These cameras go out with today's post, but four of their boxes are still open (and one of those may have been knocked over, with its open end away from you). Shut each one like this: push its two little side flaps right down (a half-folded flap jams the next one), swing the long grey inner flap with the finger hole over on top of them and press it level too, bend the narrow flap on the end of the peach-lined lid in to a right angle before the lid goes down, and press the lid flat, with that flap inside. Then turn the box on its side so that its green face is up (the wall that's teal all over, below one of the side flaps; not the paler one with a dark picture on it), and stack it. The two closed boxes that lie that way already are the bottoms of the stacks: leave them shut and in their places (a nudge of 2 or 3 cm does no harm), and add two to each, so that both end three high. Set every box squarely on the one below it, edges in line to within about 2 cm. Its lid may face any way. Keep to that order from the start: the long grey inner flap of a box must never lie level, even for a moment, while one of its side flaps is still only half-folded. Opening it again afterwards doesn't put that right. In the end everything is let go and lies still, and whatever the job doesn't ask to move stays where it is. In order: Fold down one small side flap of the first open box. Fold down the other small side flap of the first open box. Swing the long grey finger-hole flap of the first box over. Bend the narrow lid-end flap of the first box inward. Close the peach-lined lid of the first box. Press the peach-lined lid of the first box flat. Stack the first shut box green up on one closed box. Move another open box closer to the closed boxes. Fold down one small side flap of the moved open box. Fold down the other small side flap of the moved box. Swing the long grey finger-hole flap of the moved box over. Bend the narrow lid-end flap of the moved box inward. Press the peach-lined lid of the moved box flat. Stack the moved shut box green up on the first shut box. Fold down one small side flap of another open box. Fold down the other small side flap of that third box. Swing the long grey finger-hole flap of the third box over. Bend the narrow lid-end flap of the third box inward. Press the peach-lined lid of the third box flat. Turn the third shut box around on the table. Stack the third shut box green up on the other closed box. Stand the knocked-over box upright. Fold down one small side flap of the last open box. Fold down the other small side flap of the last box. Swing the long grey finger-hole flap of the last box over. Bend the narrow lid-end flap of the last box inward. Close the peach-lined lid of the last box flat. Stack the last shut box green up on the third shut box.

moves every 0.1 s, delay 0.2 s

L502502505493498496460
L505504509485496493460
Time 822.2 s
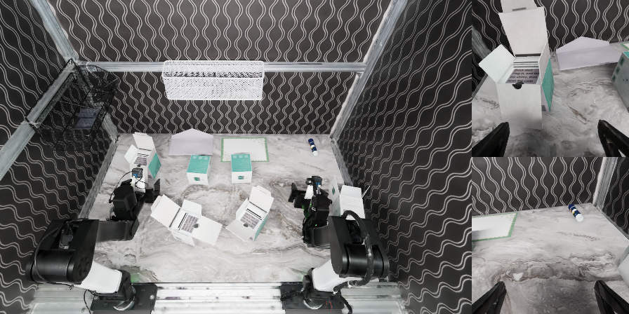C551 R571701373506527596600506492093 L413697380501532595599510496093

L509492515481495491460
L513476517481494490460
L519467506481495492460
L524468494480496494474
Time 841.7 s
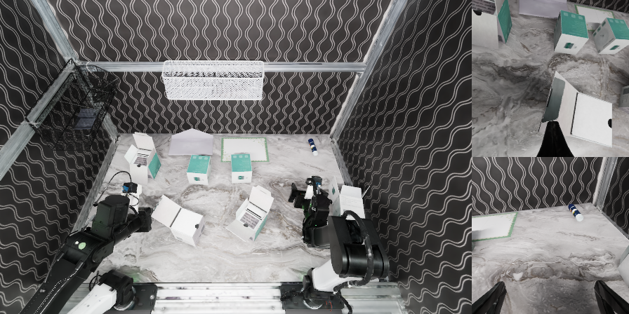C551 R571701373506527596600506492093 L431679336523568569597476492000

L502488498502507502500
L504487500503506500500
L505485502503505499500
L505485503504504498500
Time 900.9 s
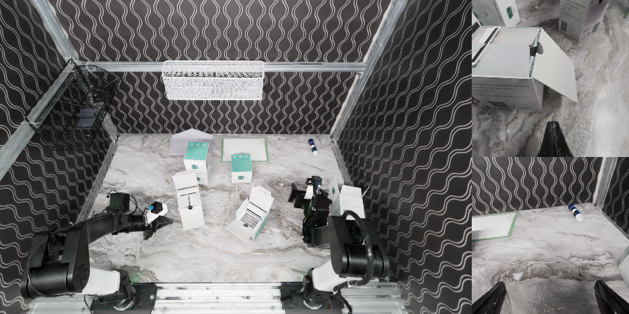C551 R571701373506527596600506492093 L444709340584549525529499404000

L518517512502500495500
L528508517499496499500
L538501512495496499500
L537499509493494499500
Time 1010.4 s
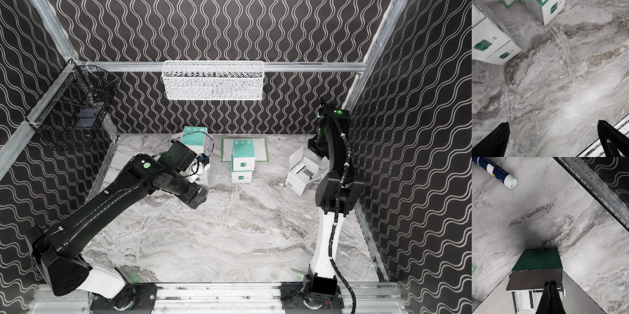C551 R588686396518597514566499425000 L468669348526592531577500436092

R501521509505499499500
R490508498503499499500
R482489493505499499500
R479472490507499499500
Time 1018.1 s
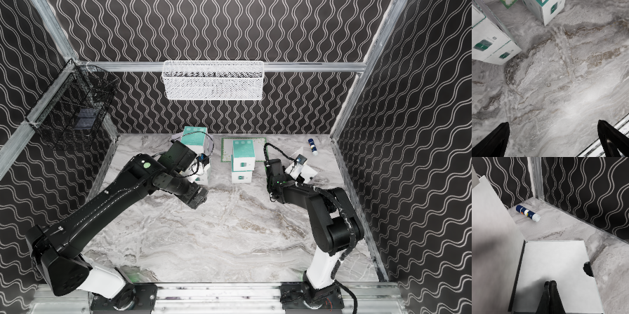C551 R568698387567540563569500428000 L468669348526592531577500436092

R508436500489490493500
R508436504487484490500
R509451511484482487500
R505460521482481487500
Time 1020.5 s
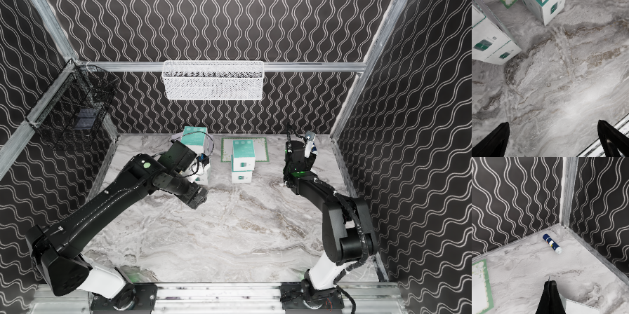C551 R572676400549532581586500448000 L468669348526592531577500436092

R486480486486504506500
R480486479485507507500
R477499476485507507500
R480510476484508507500
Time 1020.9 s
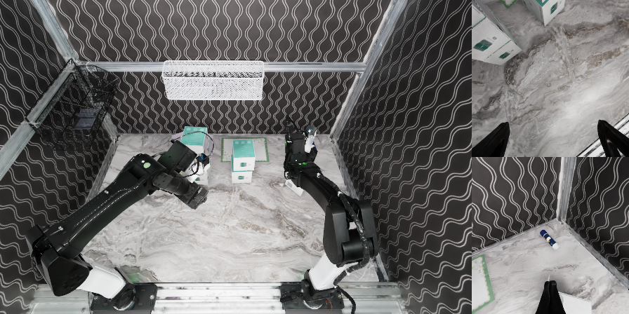C551 R571672399550541576584497446000 L468669348526592531577500436092

R486512480485508506500
R488511485487508506500
R489513490489506505500
R491511495492505504500
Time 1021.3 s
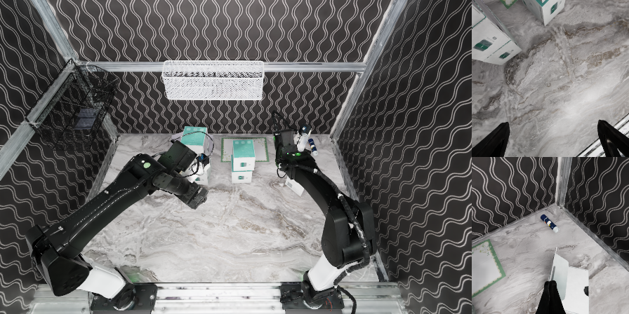C551 R563670393550554568582496443000 L468669348526592531577500436092

R493507499495503503500
R492502504497502502500
R492500506499501502500
R490499508
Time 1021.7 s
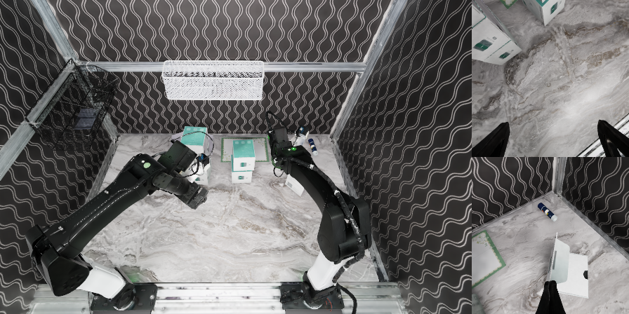C551 R560672391550560562580496440000 L468669348526592531577500436092

R491500508499500502500
R493501507
R496502506
R497503505
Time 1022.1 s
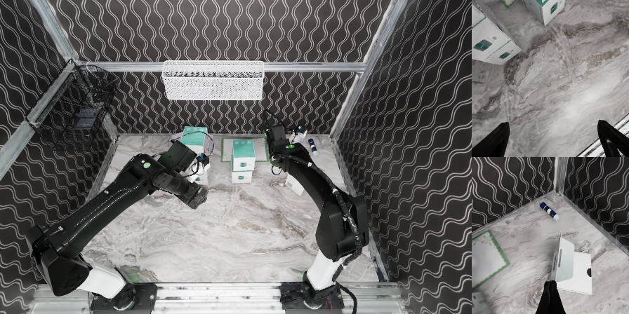C551 R558671391550561562579497439000 L468669348526592531577500436092

R496503506
R496503506
R496502506
R497503505
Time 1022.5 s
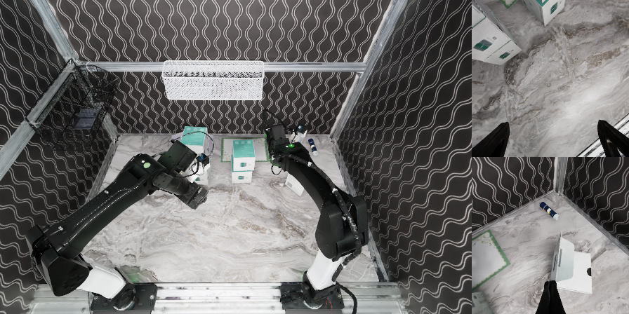C551 R558671391550561562579497439000 L468669348526592531577500436092

R498502503
R498501501
hold
hold
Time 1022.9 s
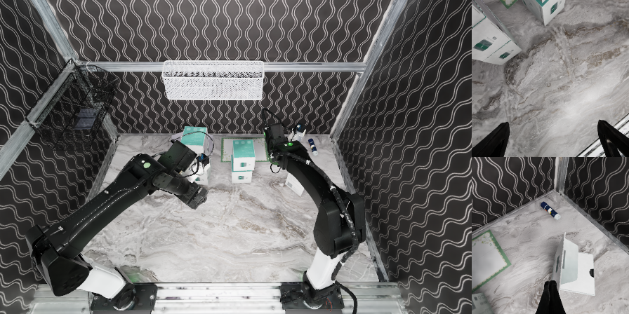C551 R558671393550561561579496439000 L468669348526592531577500436092

hold
hold
hold
R504505504495502506500
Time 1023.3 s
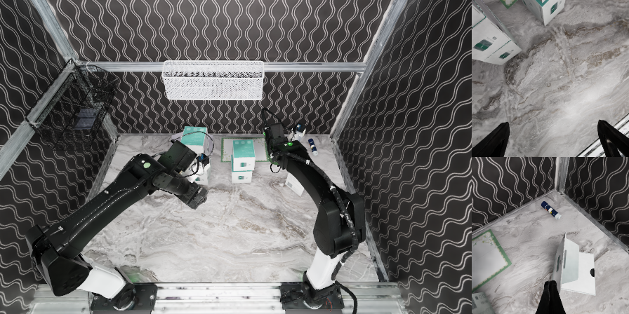C551 R558672393549562561579497439000 L468669348526592531577500436092

R509509507490505512500
R516520514485507515500
R523533514482508514500
R522538510481507512500
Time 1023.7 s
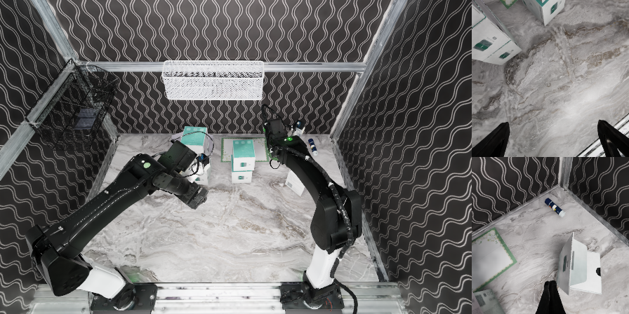C551 R557671396546567559579500439000 L468669348526592531577500436092

R525531494489503507500
R530518481498499503500
R532512470
R530501472506499500500
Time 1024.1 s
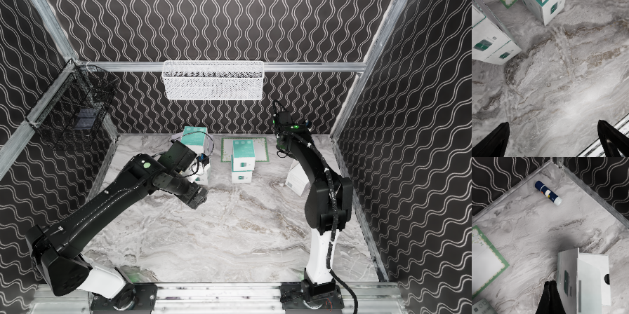C551 R564682400542579545574499433000 L468669348526592531577500436092

R523502484508499500500
R518513489507499500500
R514526493505499499500
R511531496504499499500
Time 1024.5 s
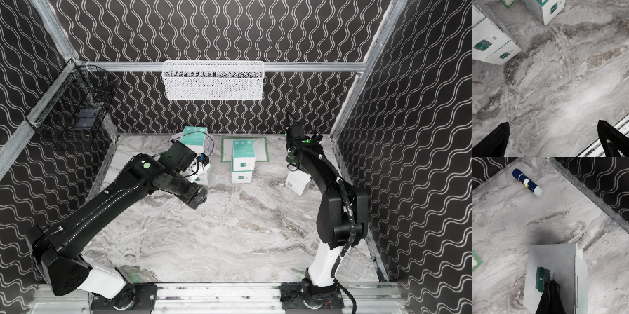C551 R572688390542580544574499432000 L468669348526592531577500436092

R508530499503499499500
R506529501503500500500
R506518500501500500500
R505515494497500500500
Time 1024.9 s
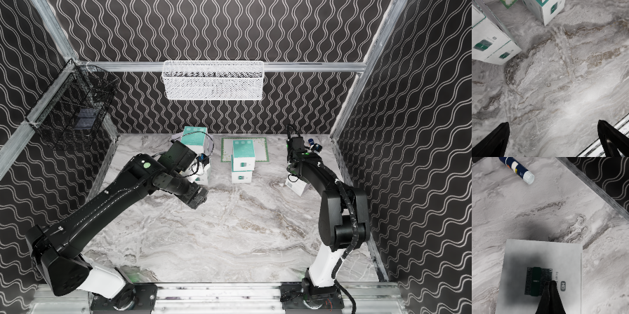C551 R574698388542579545574499432000 L468669348526592531577500436092

R505509487493499500500
R505502484491500500500
R505484487493500500500
R505466491496500500500
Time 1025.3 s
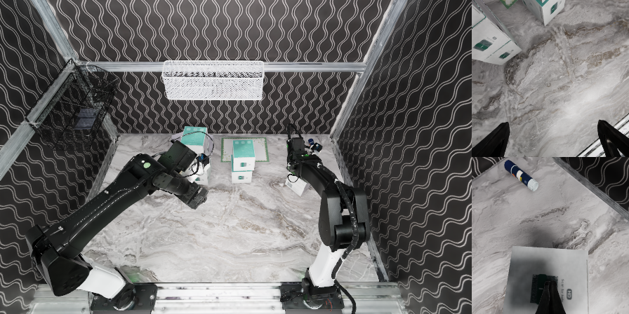C551 R574698389542577547574501432000 L468669348526592531577500436092

R505468496
R506478495
R506491490
R506494491
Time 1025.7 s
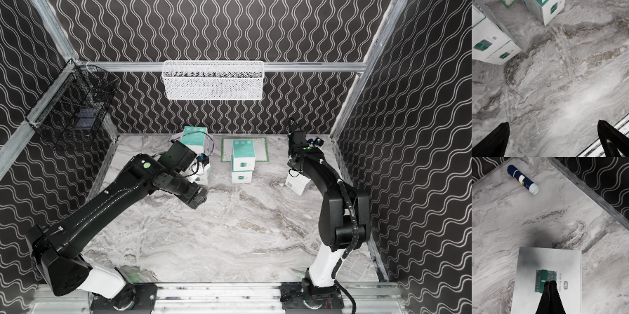C551 R574691389542579545574500432000 L468669348526592531577500436092

R506492494
R506492495
R505492496
R503494497
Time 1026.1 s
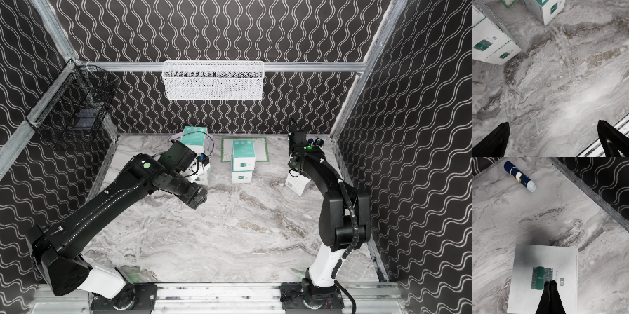C551 R575691388542580543574498432000 L468669348526592531577500436092

R501499498
R500503498
R500504498
R500504498
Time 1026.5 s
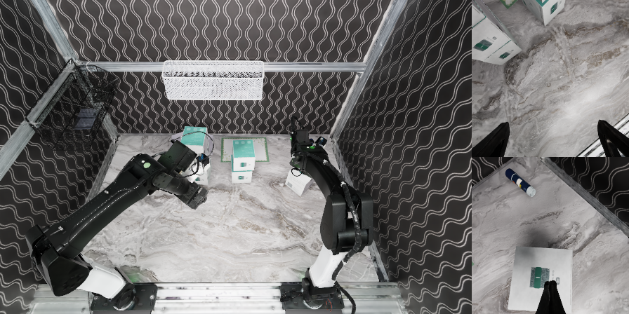C551 R575688387542579545573499432000 L468669348526592531577500436092

R500504498
R500503499
hold
hold
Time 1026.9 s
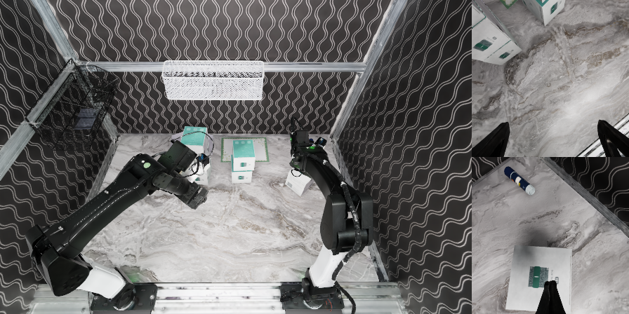C551 R575689387542579544574499432000 L468669348526592531577500436092

hold
R495508494494500509540
R489515488487499518540
R488511487484501527540
R487504490484503532540
R488501493486504532540
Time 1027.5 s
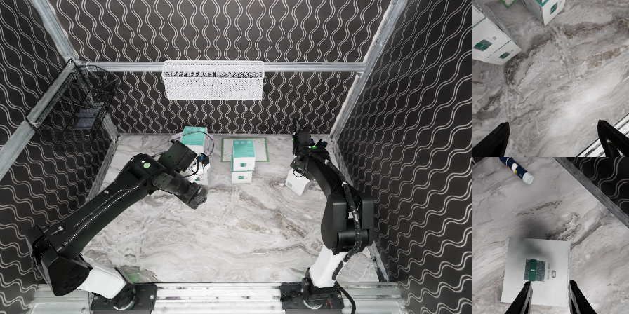C551 R575691385535585539574501433042 L468669348526592531577500436092

R488502492486504530527
R490502495489504524511
R493502499492503519500
R494508504496502512500
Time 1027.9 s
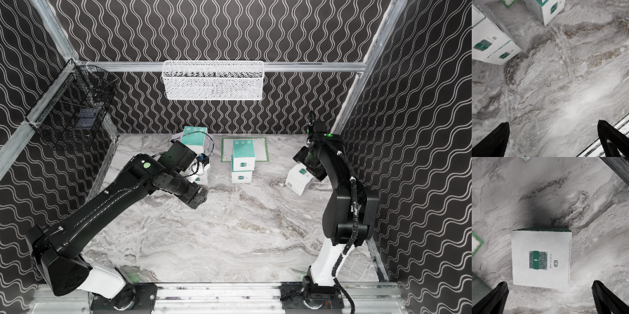C551 R575688384512595530569514429089 L468669348526592531577500436092

R495512509499502506500
R495515508498501503500
R496517507497501502500
R497516505497501502500
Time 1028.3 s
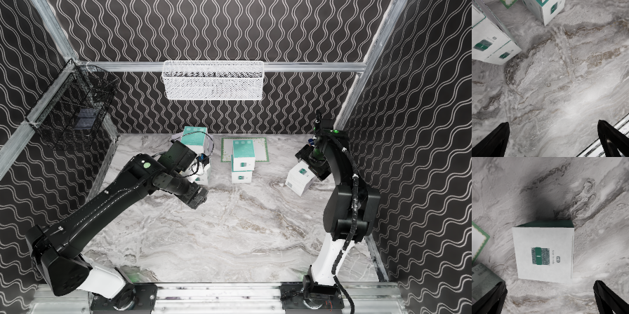C551 R575688384503596527566519427091 L468669348526592531577500436092

R497513504498501502500
R497510504
R496510503
R496510503
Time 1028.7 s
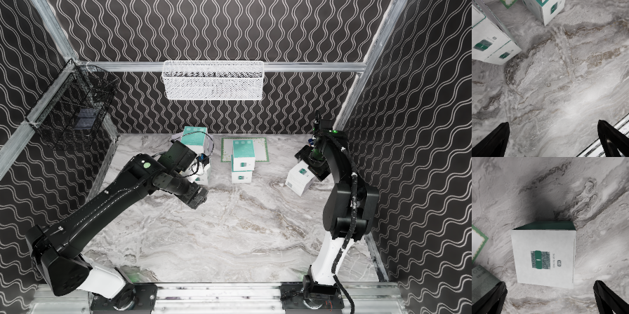C551 R575690385502596527566518427091 L468669348526592531577500436092

R496510503
R497509503
R498507502
R499503501
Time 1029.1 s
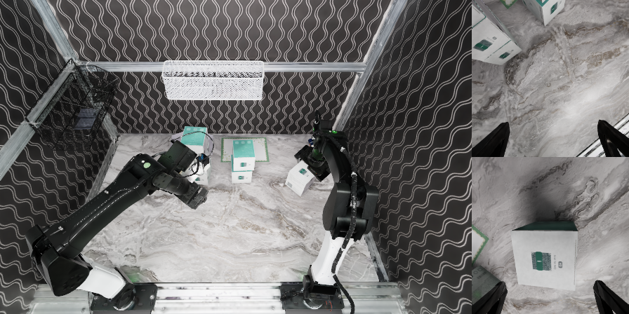C551 R575691386502596526565519426091 L468669348526592531577500436092

hold
hold
hold
R499505501
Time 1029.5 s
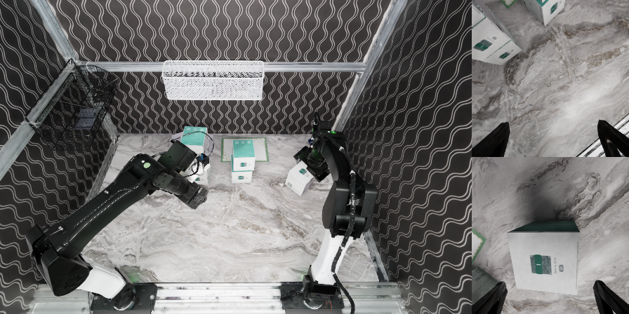C551 R574692386501597525564518426091 L468669348526592531577500436092

R498510502
R498514502
R498516502
R497514504
R495512506
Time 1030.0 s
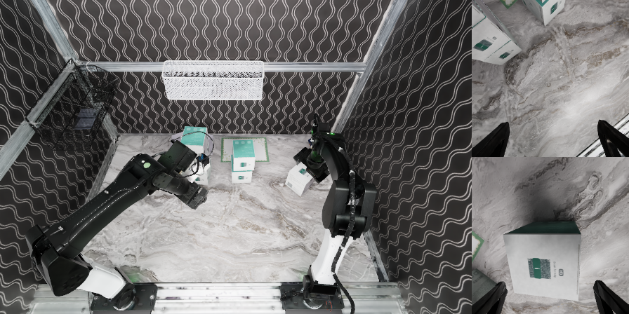C551 R574695386501597525564519426091 L468669348526592531577500436092

R493508507
R492505508
R492504507
R494502506
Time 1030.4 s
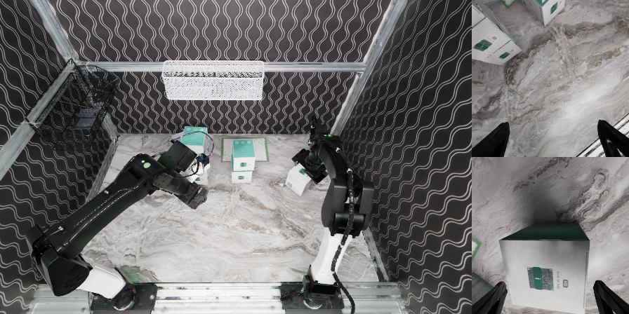C551 R573698387501597525564519426091 L468669348526592531577500436092

R497502506500499499500
R498502506500499498500
R499502505
R500503505498499495500
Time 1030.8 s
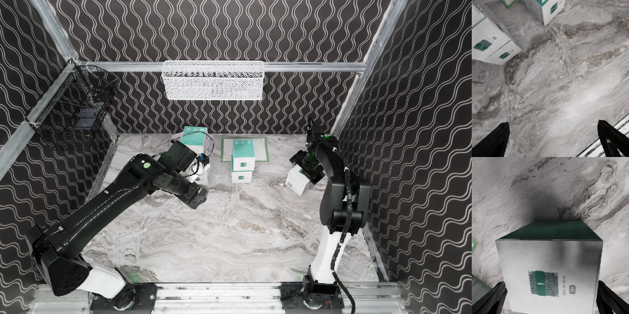C551 R572701388500597523564517425091 L468669348526592531577500436092

R501503504496498493500
R501503503495498492500
R501502501492498490500
R501501500489498488500
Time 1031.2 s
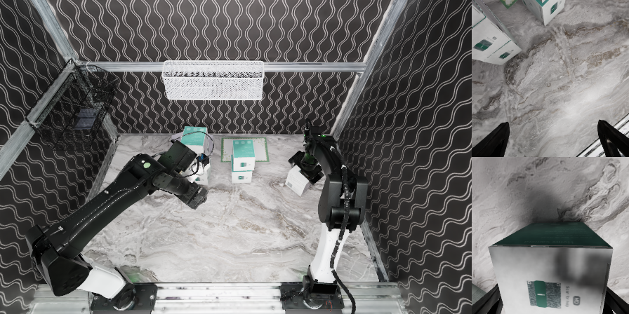C551 R572703388503598520565513425091 L468669348526592531577500436092

R501499499491499489500
R502497497494499492500
R502495495497500495500
R502494497498500497500
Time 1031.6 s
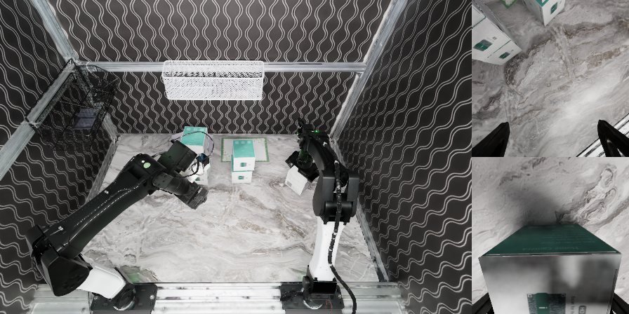C551 R572705390511599512567502426091 L468669348526592531577500436092

R502495497498500497500
R502495497498500497500
R502497497
R501499497
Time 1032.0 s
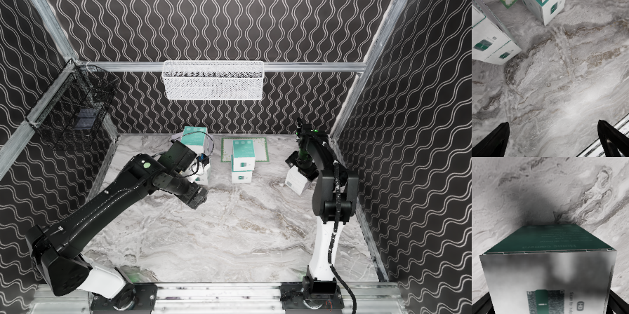C551 R572704390512599511567500426091 L468669348526592531577500436092

hold
hold
hold
hold
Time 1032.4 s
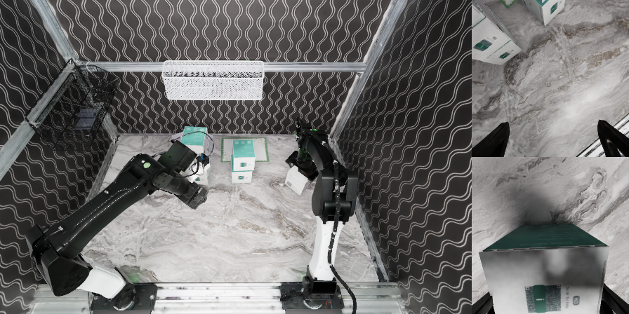C551 R572704389514598510567498426091 L468669348526592531577500436092

R500500499500500500495
R500499499500500500495
R502489501502500499490
R504480503504500498490
R505469500504500498490
